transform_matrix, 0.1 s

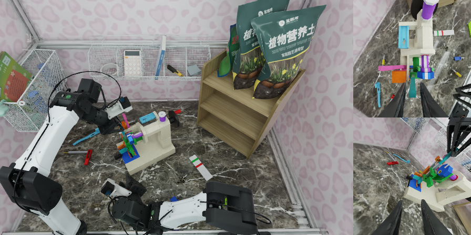R 186 144 144, 84 47 -29, 55 -67 51, 36. L 362 168 250, 27 -44 -86, -87 -49 -2, 25. Camera -122 -55 879, 64 0 -77, -1 -100 -1
right matrix: -0.047 0.546 0.837 0.186 0.582 -0.666 0.467 0.144 0.812 0.509 -0.286 0.144; gripper: 0.036
left matrix: 0.415 -0.869 0.268 0.362 -0.750 -0.494 -0.440 0.168 0.514 -0.019 -0.857 0.250; gripper: 0.025

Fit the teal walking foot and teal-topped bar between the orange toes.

right matrix: -0.010 0.566 0.824 0.194 0.569 -0.675 0.470 0.146 0.823 0.473 -0.315 0.150; gripper: 0.030
left matrix: 0.419 -0.871 0.258 0.357 -0.749 -0.492 -0.444 0.172 0.514 -0.007 -0.858 0.256; gripper: 0.026
